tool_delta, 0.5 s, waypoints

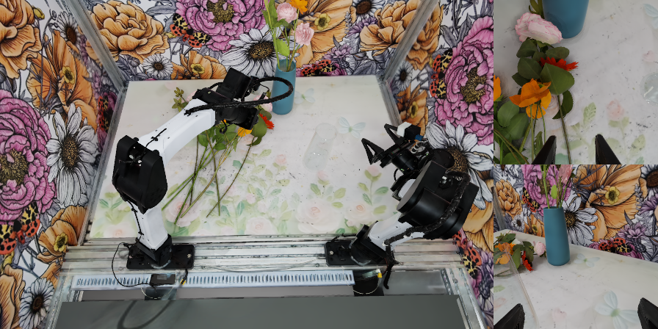R 384 702 483, -54 0 84, 84 1 54, 94. L -2 705 556, 40 81 43, 83 -12 -54, 33. Camera 888, -2 88 48, 100 2 0

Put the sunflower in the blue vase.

R500500500500500500501 L418506486517457490505
